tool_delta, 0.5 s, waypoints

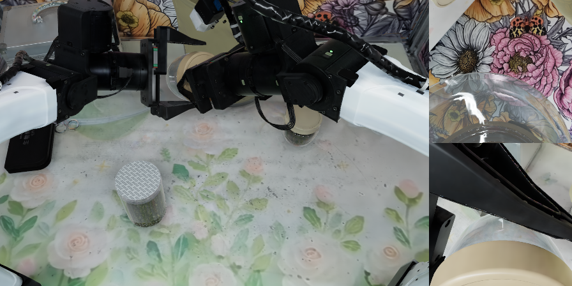R -14 426 437, -60 58 55, 73 11 67, 82. L -25 437 455, 93 26 25, 3 -75 66, 94. Camera 704, 1 81 58, 100 -1 0

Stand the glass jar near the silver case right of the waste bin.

R510502495500502536480 L500493501502501494501
